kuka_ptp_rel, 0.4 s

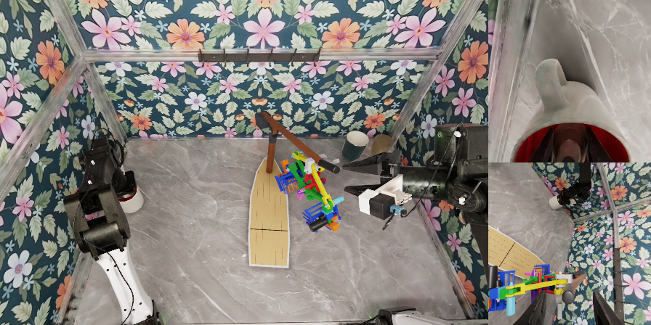R joints 7 70 104 -75 -50 -100, 225 -148 435, 39 81 -44, 53 19 83, 46. L joints 22 125 104 -59 1 0, 433 473 65, 16 5 -99, 35 -94 0, 32. Camera -107 72 900, 63 -1 -78, -1 -100 0

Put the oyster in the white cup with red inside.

R: GRIP(47.2)
L: PTP_REL {A1 0.09, A2 0.12, A3 0.13, A4 -0.09, A5 0.18, A6 0.23}
L: GRIP(15.0)
